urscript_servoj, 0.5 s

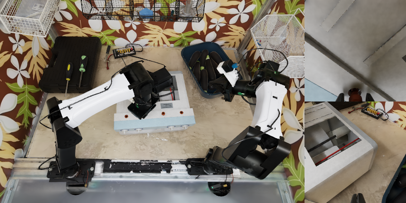R joints -30 76 70 -73 -60 -78, 279 -295 248, 49 71 -50, 82 -57 -1, 0. L joints -61 112 117 -91 0 -110, 181 -20 194, 2 -3 -100, 75 -67 3, 23. Camera -113 -36 834, 48 -2 -88, -2 -100 1
servoj([-0.5169, 1.3339, 1.2237, -1.2795, -1.0401, -1.3680]) # right
rq_move(255) # right
servoj([-1.0679, 1.9584, 2.0347, -1.5919, -0.0052, -1.9144]) # left
rq_move(192) # left

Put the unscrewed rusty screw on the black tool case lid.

servoj([-1.0654, 1.9676, 2.0378, -1.5980, -0.0027, -1.9836]) # left
rq_move(206) # left
